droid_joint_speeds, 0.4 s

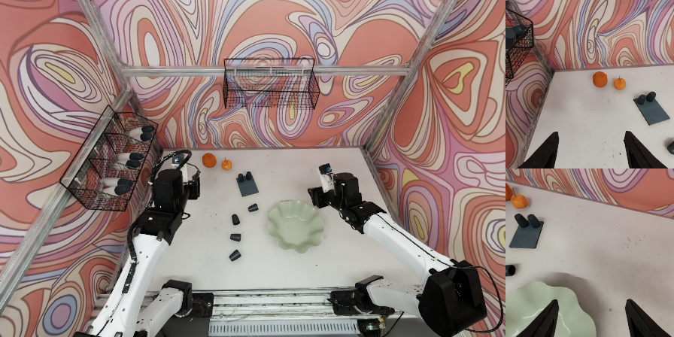R joints 19 70 47 -12 1 0, 355 -184 187, 77 25 -59, 32 -95 1, 64. L joints -10 55 57 -28 -14 1, 329 289 305, 90 10 -43, 5 -99 -11, 64. Camera -119 65 896, 63 0 -78, -1 -100 -1

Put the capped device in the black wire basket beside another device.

[0.00, 0.00, 0.00, 0.00, 0.00, 0.00, 0.32, 0.00, 0.00, 0.00, 0.00, 0.01, 0.00, 0.33]
